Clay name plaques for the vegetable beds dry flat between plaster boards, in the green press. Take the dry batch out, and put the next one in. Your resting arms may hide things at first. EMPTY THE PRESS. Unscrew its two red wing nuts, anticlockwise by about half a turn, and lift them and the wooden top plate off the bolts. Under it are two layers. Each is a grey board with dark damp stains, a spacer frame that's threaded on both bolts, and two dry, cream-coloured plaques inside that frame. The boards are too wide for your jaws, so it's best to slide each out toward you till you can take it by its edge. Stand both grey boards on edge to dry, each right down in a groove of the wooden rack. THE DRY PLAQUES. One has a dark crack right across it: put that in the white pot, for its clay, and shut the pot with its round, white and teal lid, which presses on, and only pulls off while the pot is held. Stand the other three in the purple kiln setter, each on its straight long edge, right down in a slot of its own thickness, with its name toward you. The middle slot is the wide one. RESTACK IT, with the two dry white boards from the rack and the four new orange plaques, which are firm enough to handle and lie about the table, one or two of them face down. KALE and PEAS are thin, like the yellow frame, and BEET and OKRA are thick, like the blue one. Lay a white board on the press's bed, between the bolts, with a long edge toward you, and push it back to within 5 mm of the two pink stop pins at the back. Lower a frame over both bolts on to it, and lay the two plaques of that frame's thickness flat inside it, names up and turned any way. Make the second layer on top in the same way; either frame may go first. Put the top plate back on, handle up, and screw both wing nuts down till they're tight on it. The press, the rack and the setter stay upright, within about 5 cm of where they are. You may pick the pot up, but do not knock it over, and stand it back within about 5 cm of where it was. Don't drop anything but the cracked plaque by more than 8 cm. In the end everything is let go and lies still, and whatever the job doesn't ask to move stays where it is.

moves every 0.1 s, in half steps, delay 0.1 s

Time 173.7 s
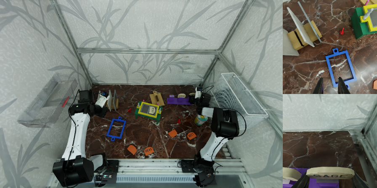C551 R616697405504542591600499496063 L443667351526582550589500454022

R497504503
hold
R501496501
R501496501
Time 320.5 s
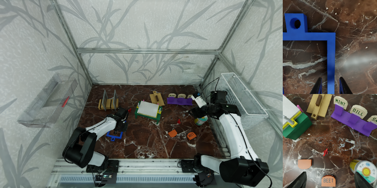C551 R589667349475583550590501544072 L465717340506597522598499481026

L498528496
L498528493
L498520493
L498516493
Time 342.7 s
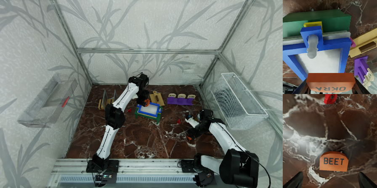C551 R596708326492599514588500548083 L510686378531595504532485593063

R512502484490508496500 L487518475484494509490
R506498487494504497500 L490520478485496508490
R504498487494504500500 L492522476485498508490
R504498487494502500500 L492522479485498508490
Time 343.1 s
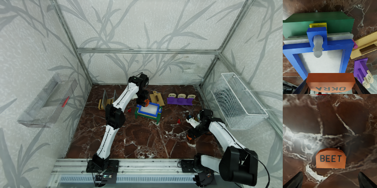C551 R597709325495599512589499545083 L509686377530595503530488595063

R504498487494502500500 L495518485489498506490
R501498490 L497508492495500503490
R498498493 L498496496
R500498497 L500492500
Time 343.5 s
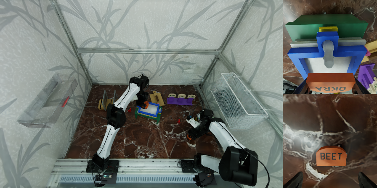C551 R598709324495599510590500544083 L509689375526596497530495595063

L500492500
L501492501
L501494501
L501494501
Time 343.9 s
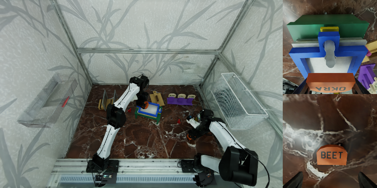C551 R598709323495599509590501544083 L509689375526596497530495595063

L501494501
L501494501
L501494501
L500496503
L501496501
L500496503
L500496500
L500496500
L500496500
L499496499
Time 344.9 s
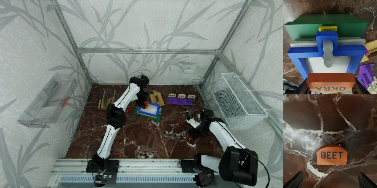C551 R598709323495599509590501544083 L509689375527596498530494595063

L499496499
L499496499
R501520501 L497508497497500503490
R503536503 L496520496496500504490
R503544503 L496524496495500506490
R501550496 L496530496495500506490
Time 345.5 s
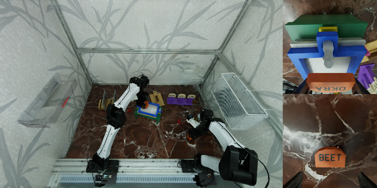C551 R598710324495599510590500544083 L509690375526597497530495595063

R500544497 L499528501496500504490
R500538497 L500532500496500504490
R498534496 L501528501
R500532494 L500530500
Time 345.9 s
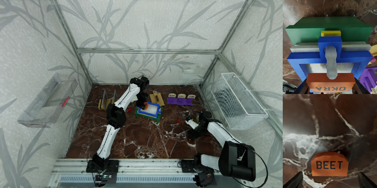C551 R598715325495599510590500544083 L508692374525597496530497595063

R498532493 L501526501497500503490
R498532490 L500520503
R498530490 L502516504
R498524490 L501516501
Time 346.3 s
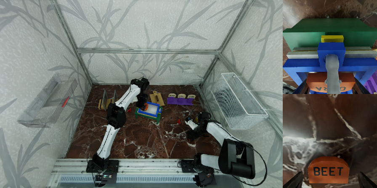C551 R598718325495599510590500544083 L508695374524597495530498595063

R498520490 L500512500
R498516487 L500510500
R496516486 L500508500
R496514483 L500504500
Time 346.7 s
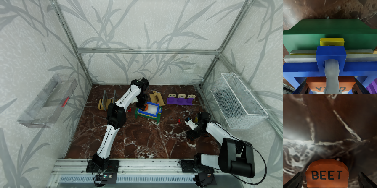C551 R598719326495599511590499544083 L508696374523597494530498595063

R498514485 L500504500
R496512486 L500504500
R498508493 L500504500
R498504496
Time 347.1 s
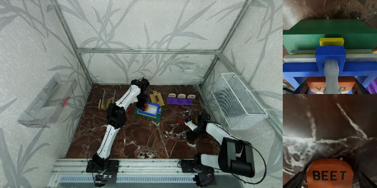C551 R598721324495599509590500544083 L508696375523597495530498595063

L500504500
hold
hold
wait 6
R499498501500502500460 L497500497496500502514
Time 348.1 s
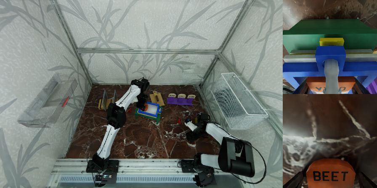C551 R598721324495599509590501544083 L508696375523597495530498595063

R500498500500502500460 L497498495496500502509
R497498492496502502460 L497484495499500501508
R495498482490500502460 L495478493500500500500
R494480476487502502460 L497468497503502497500
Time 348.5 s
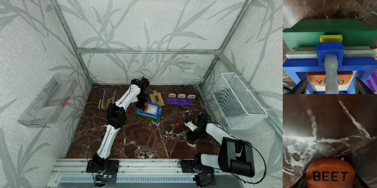C551 R598721324495599509590501544063 L508694375524597495530497595072

R494464471486502504460 L499462501507506495500
R490432478486506504490 L494456500511518497500
R491404495493510502490 L487456496515530498500
R478378521499508499490 L468438490525550499500
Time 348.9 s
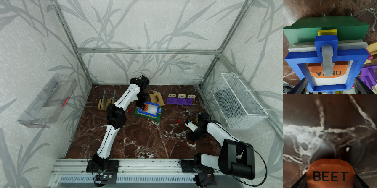C551 R598716321494600504590504543063 L508691375525597497534494594072

R464366535500506497490 L450418487538566499500
R449368542499502499490 L422388479551584500500
R443376546499502499490 L402372477562594499500
R422398545496492499490 L381376480571602505500
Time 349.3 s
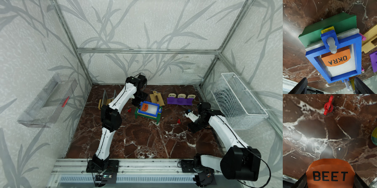C551 R592695331494599510590501544063 L501680370526597503561481577072

R403410548494482497490 L376392480577608510500
R381426549494472497490 L371424479579612520500
R374434551496466496490 L373448480581614527500
R368448545496462496490 L373476477577608534500
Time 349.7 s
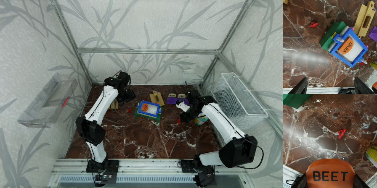C551 R574680341492599510582501557063 L480664363529593522588465532072

R368454543496458496490 L374488479577604537500
R364462544498454496490 L384502477570592539500
R361468547498450496490 L394508477564582536500
R358480553504448498490 L417510485553568531500
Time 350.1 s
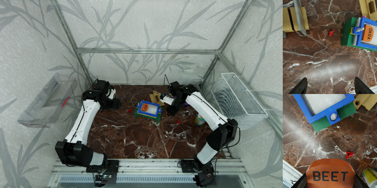C551 R551673350490599508566501575063 L456665355526589537596479484072

R359492559507448501490 L431510490545554524500
R382510550509452502490 L455504500535540518500
R402522546507454501490 L470500503528530511500
R440540534501462499490 L489492512522522506500
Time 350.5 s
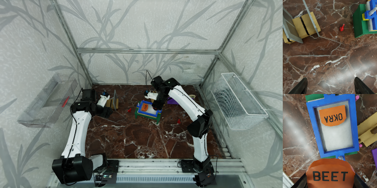C551 R529673362487599510545497589063 L444669350523586545592495462072

R459550533498468496490 L498490514517516502500
R487562529494478495490 L504490514514510499500
R503566532494486495490 L505490512513508498500
R514552520493492496490 L505490512511506497500
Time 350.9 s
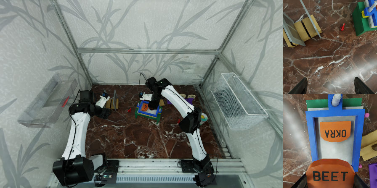C551 R523681367488599506531498595063 L443669350524585547590498456072

R523542513493496496490 L503488511511504497500
R516528506 L503490511510502498500
R503516503 L502494507507502498500
R496504502 L502496504
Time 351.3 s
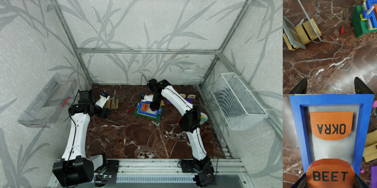C551 R527687368491600503530500595063 L443668351526583550589499455072

R493502502
R493502502
R494502500
R494502500
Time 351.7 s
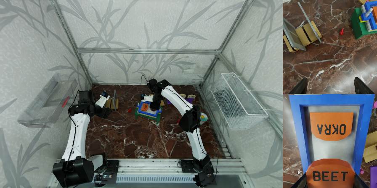C551 R527687368491600503529500596063 L443667351527582551589500454072

R496502502
hold
hold
hold
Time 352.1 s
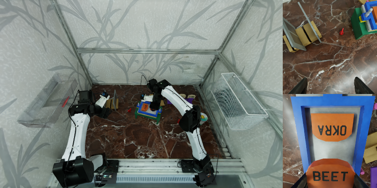C551 R527687368490600502529500596063 L443667351527582551589500454072

R499516504
R500526506
R500532506
R503532503
R502522504
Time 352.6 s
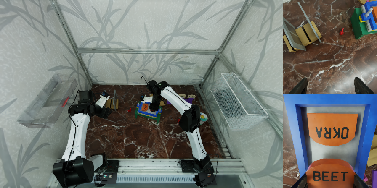C551 R526691369491600502529501596063 L443667351527582551589500454072

R502518504
R503512503
R503510503
R504508501
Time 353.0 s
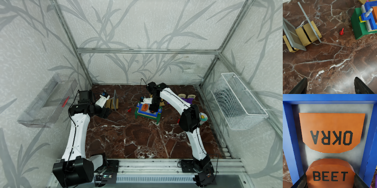C551 R526696369491600501529502596063 L443667351527582551589500454072

R504502501
R504500501
R503500500
R504500498
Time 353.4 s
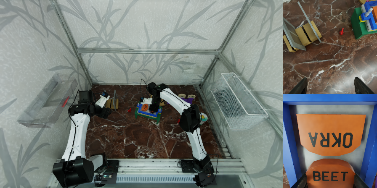C551 R526697369490600502528501596063 L443667351527582551589500454072

R505500497
R508500497
R507500498
R505500497
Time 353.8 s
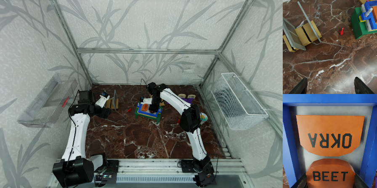C551 R526697369490599503529500596063 L443667351527582551589499454072

R505500497
R505500497
R505500497
R505500497
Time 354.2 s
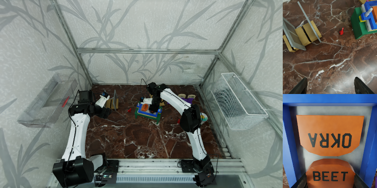C551 R526697369489599503529500596063 L443667351526582551589500454072

R505500497
R505500497
R505500497
R505500497
R505500497
R505500497
R504500498
R504500498
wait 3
R504496493499500499514
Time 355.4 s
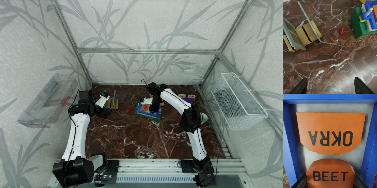C551 R526697369490599502529501596063 L443667351526582551589500454072

R509492487496500496509
R509476484494502495508
R505458488
R496438499500506503500
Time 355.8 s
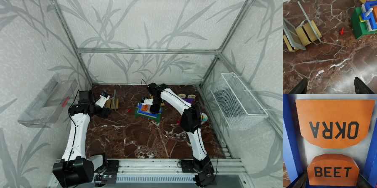C551 R529696367494600500529502596072 L443667351526582551589500454072

R486432509505510507500
R485434535512524511500
R487452553515534513500
R498474592521548516500
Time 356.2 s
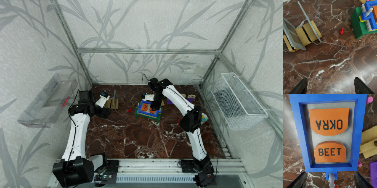C551 R528684369491599505535499594072 L443667351526582551589500454072

R505488626525558520500
R514498655531568525500
R521506669536572529500
R521516653533568527500
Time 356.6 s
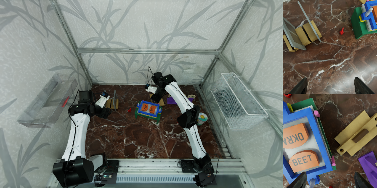C551 R533682385488598518560493580072 L443667351526582551589500454072

R515516642531564528500
R506516619527562527500
R504516600524562527500
R499540579514562523500
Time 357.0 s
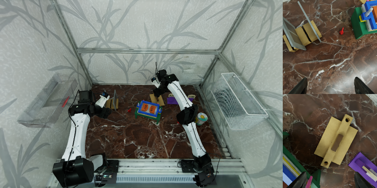C551 R539687402488595530583493555072 L443667351526582551589500454072

R495564568508560521500
R490584556502552515500
R487594545499544510500
R484580536502534507500
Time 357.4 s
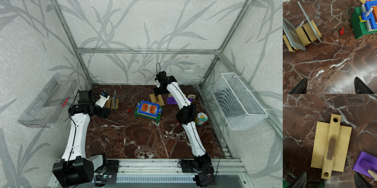C551 R541696407492595531595498530072 L443667351526582551589500454072

R482564529503524505500
R479536529507514507500
R476516532512508505500
R476508530512504505500
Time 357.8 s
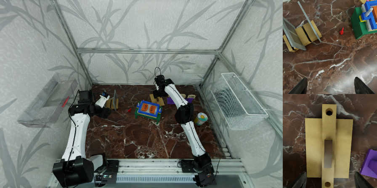C551 R542705408496596527598499519072 L443667351526582551589500454072

R476500527513502506500
R480498522512500505500
R478496521512500505500
R480480525514500505500
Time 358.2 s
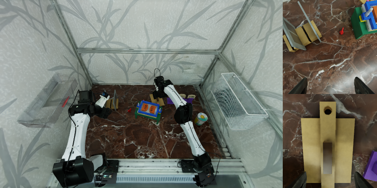C551 R542709408497596526599499517072 L443667351526582551589500454072

R483480522512500505500
R487488515509500502500
R492512500
R498530490493498496500
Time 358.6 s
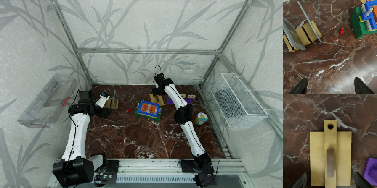C551 R540702413493593535599501516072 L443667351526582551589500454072

R500526492494498497500
R503518494
hold
R499472507506500503500
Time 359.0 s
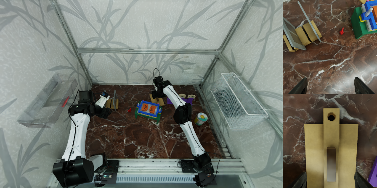C551 R540711410496596529599499517072 L443667351526582551589500454072

R498458511509500505500
R499464507507500504500
R503498494
R505508491
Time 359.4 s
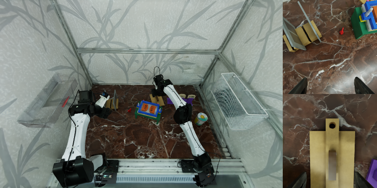C551 R539706412494594533599500517072 L443667351526582551589500454072

R503492497
R500484503
R500486503
R499486501
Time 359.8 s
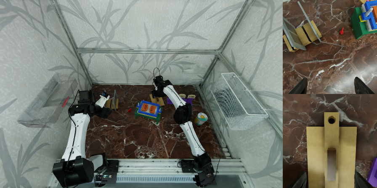C551 R540708411495595531599500517072 L443667351526582551589500454072

R500492500
hold
hold
hold
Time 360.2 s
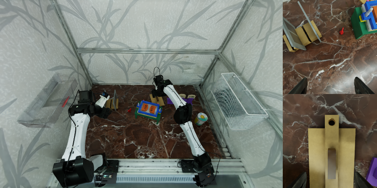C551 R540706411494594533599500517072 L443667351526582551589500454072

R500506497
R500508497
R499504501
R499498504
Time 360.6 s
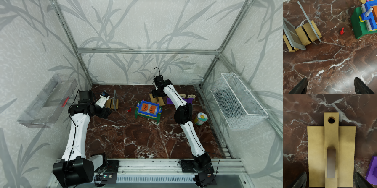C551 R540707411495595531599500517072 L443667351526582551589500454072

R497496506
hold
hold
hold
R503520500500500500464
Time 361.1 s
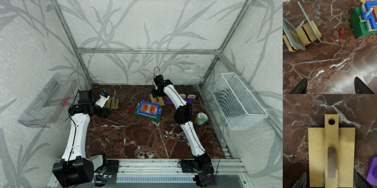C551 R540706411495594532599500517072 L443667351526582551589500454072

R504534498501500501464
R504534498501500501480
R498520509507500504500
R494506519512500505500
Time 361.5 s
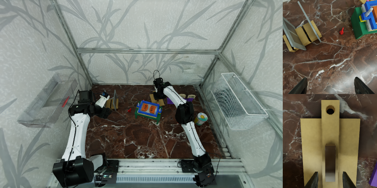C551 R541713409496596529599499517036 L443667351526582551589500454072

R496508513507500504500
R498508509506500503500
R499510507
R501516501
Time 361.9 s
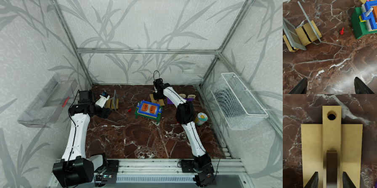C551 R540715411495594533599500517036 L443667351526582551589500454072

R501514501
R500514500
R501504501
hold
